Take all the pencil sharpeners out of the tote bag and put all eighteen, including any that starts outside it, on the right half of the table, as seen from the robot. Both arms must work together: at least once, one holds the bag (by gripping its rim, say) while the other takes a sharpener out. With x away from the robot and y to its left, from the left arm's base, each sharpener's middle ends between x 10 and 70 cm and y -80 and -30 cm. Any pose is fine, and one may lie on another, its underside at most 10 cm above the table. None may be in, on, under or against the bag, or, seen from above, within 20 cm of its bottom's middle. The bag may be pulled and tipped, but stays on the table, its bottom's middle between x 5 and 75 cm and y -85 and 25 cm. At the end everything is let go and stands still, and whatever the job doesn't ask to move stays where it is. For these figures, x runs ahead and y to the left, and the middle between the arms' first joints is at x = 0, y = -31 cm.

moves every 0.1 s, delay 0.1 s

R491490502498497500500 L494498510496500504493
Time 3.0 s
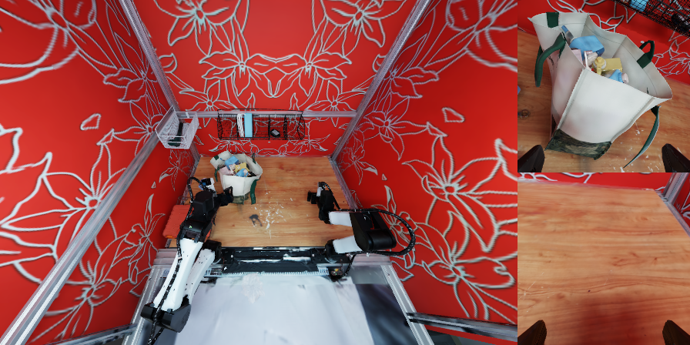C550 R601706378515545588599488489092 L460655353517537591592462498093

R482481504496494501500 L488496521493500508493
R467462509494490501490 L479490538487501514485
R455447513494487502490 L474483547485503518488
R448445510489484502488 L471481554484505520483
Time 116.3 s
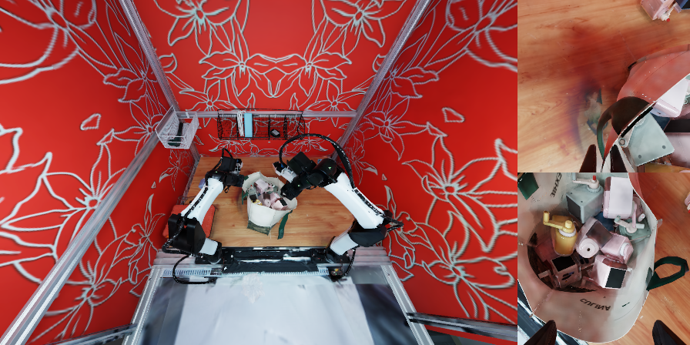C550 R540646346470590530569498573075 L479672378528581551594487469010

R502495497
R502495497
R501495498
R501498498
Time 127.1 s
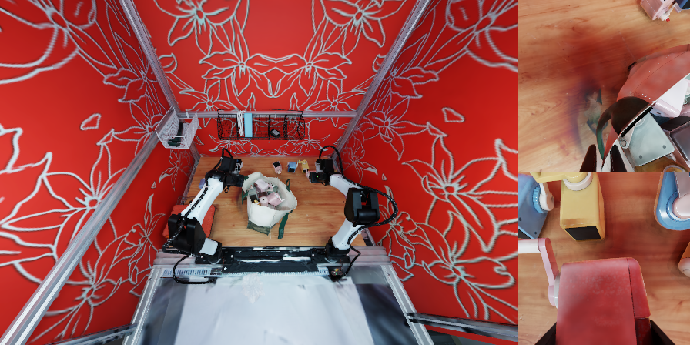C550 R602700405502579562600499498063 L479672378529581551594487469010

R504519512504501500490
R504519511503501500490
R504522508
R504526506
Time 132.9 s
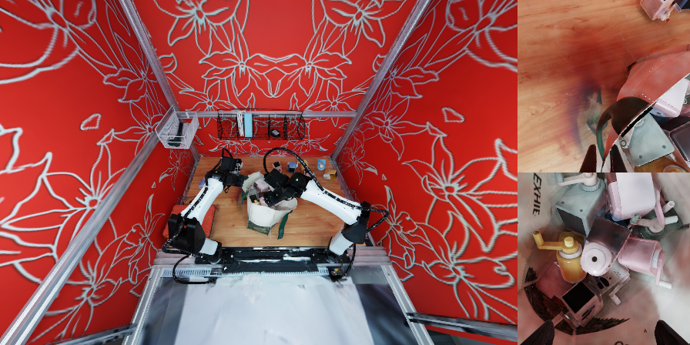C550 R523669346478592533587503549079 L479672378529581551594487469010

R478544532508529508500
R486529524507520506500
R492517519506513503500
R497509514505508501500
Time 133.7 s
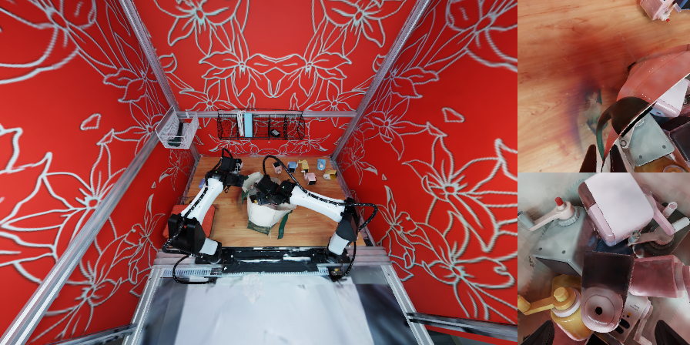C550 R515681353480587545597510524079 L479672378529581551594487469010

R503510503501501497500
R502505502
hold
hold
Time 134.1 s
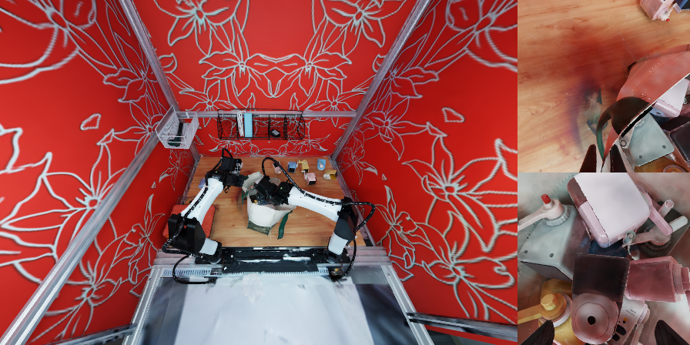C550 R516683354483587546597507522079 L479672378529581551594487469010

hold
hold
R498507505
R496514511
R495521514
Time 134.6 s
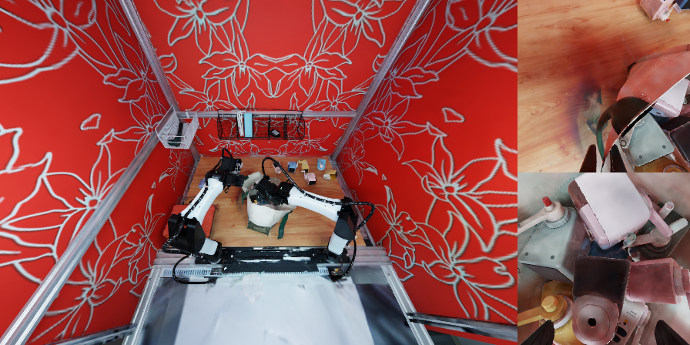C550 R516683355483587547597507522079 L479672378529581551594487469010

R495525514
R496522514
R495519513
R497512509
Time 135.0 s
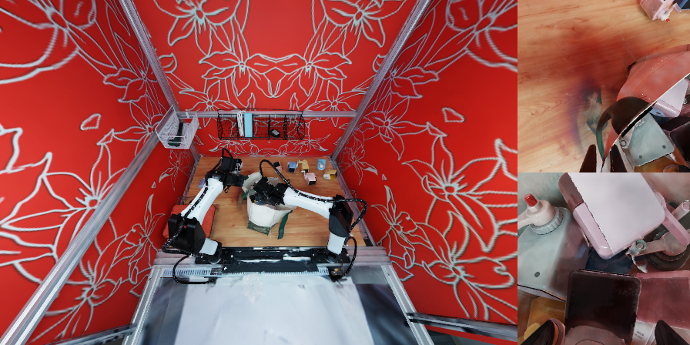C550 R514691359484587547597506521079 L479672378529581551594487469010

R499508504
R501505501
R501504500
R501504500
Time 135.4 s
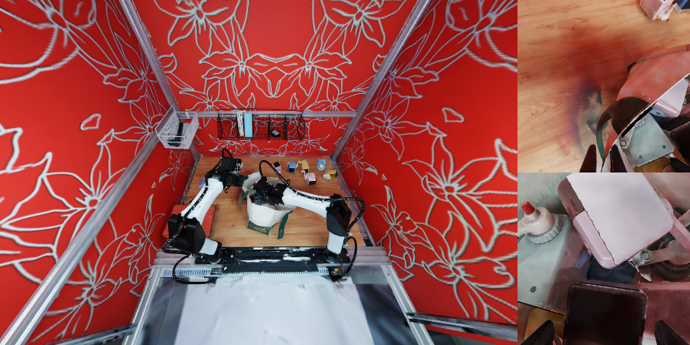C550 R513693360483586548597507521079 L479672378529581551594487469010

R501504499
R501504499
R501503499
R501503499
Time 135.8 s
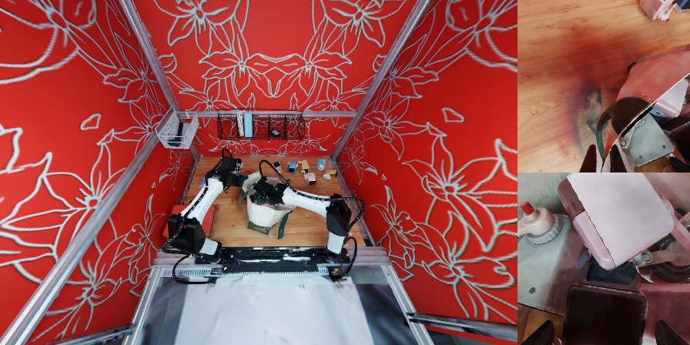C550 R513693361483586547597507522079 L479672378529581551594487469010

R501503498
R501502498
R501502498
R501502498
R501502498
R501502498
R501502498
R501502498
R501502498
R502502499
R502502499
R502502499
R501502499
R501502499
R501502499
R501502499
R501502499499500499460
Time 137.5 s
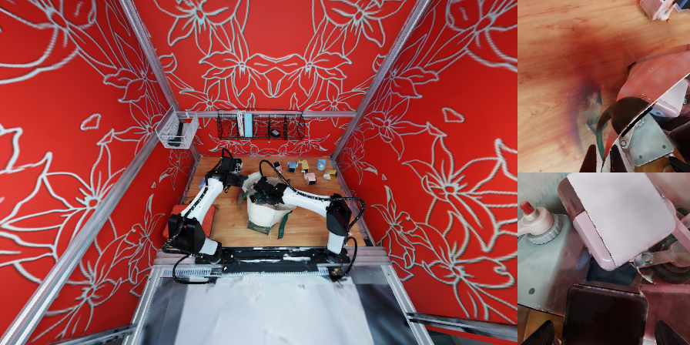C550 R513693361482586547597508523079 L479672378529581551594487469010

R501502499499500499460
R502501499499500499460
R502501499499500499460
R502501499499500499460
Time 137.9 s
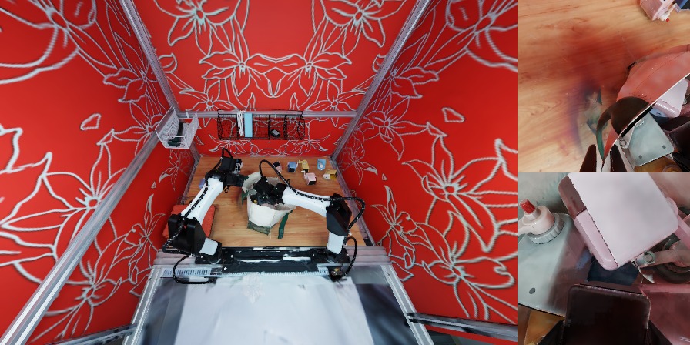C550 R513693361482587547597508523060 L479672378529581551594487469010

R502489497499501502490
R502477494498501506490
R503458490496501511490
R505439485495501515490
R508419481496500519490
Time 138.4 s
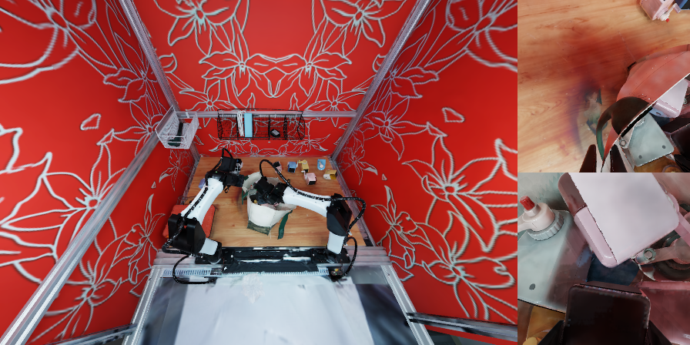C550 R513692359481588543597510523060 L479672378529581551594487469010

R509405484499500522490
R509398486504497522490
R511397486507493521490
R521406481510487514490
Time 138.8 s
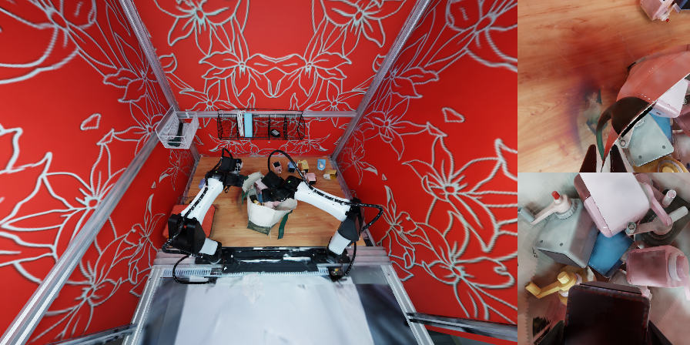C550 R519675352472590534595520524060 L479672378529581551594487469010

R530415478512482508490
R539425475515477502490
R545432473517474499490
R549440471518471496490
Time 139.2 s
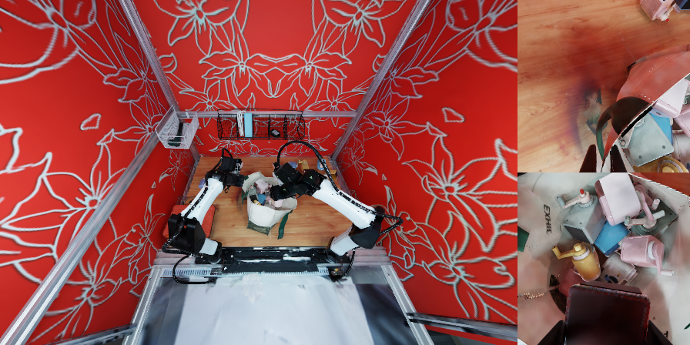C550 R530657345466589532589519541060 L479672378529581551594487469010

R552445471518470494490
R546452474518472495490
R540459478517474496490
R524467486514482500490
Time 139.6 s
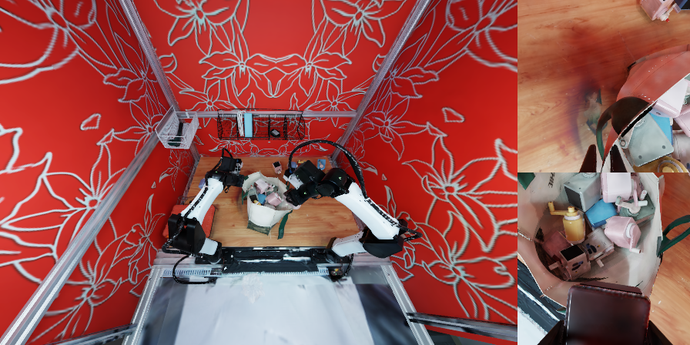C550 R547648336468590530576505565060 L479672378529581551594487469010

R510472495512489504490
R500474501510494508490
R496474504510497510490
R495474505510499511490
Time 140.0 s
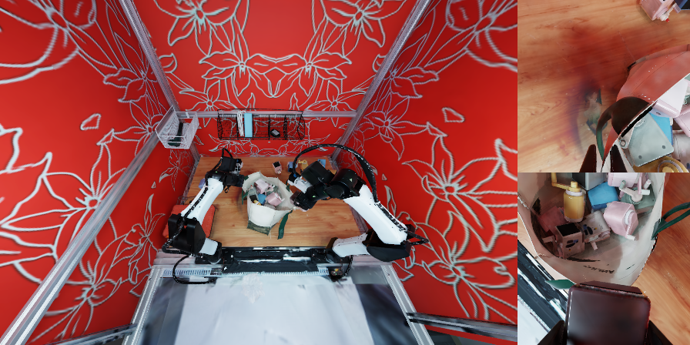C550 R552646333471592528568499574060 L479672378529581551594487469010

R495473505510500511490
R494474506510500511490
R494479506508500509490
R495488505505501506490
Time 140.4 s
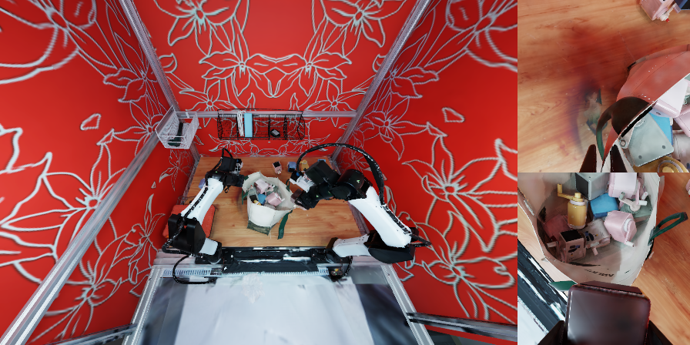C550 R552642333465588532567499575060 L479672378529581551594487469010

R495497505502501502490
R496501504
R498502502
R499503501
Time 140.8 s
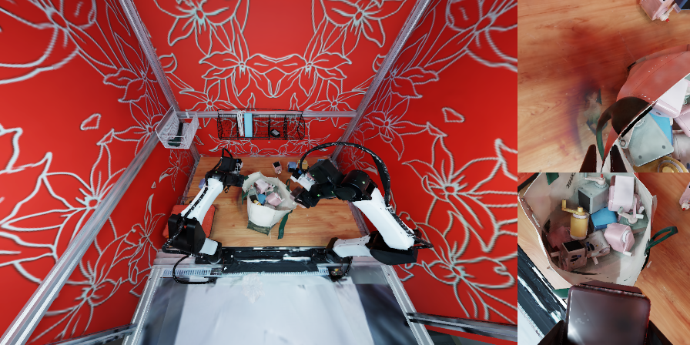C550 R551639334461585535567499575060 L479672378529581551594487469010

R499503501
R500503501
R500502501
hold
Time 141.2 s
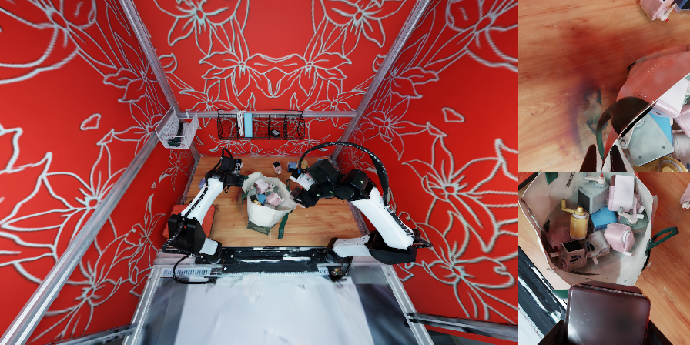C550 R551640334462586535567499575060 L479672378529581551594487469010

hold
hold
R506500513500504500490
R511500526501507500490
